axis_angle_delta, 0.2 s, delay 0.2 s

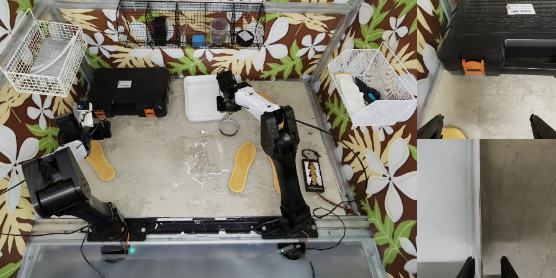R 524 -107 44, 44 2 -90, 6 -100 1, 25. L 391 431 103, 83 3 -56, 4 -100 0, 90. Camera -147 8 871, 52 -3 -85, -2 -100 2

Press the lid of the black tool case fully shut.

right position: -1.3 -0.2 6.5; rotation: 0.17 -0.95 -0.25 0.8; gripper: 6.8
left position: 0.0 0.0 0.0
